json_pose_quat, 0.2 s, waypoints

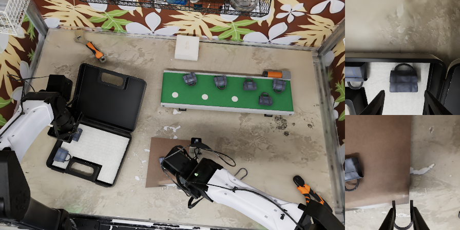R 185 -70 54, 18 -1 -98, 3 -100 2, 26. L 302 342 54, 1 9 -100, 98 -20 -1, 55. Camera 62 -3 875, 37 2 -93, 8 -100 1
{"right": {"position": [0.185, -0.070, 0.054], "rotation": [0.007, 0.996, 0.014, 0.092], "gripper": 0.026}, "left": {"position": [0.302, 0.342, 0.054], "rotation": [0.032, -0.775, -0.630, -0.035], "gripper": 0.055}}

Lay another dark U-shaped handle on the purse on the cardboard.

{"right": {"position": [0.208, -0.026, 0.059], "rotation": [0.000, 0.993, 0.043, 0.109], "gripper": 0.015}, "left": {"position": [0.302, 0.343, 0.055], "rotation": [0.034, -0.779, -0.625, -0.034], "gripper": 0.054}}
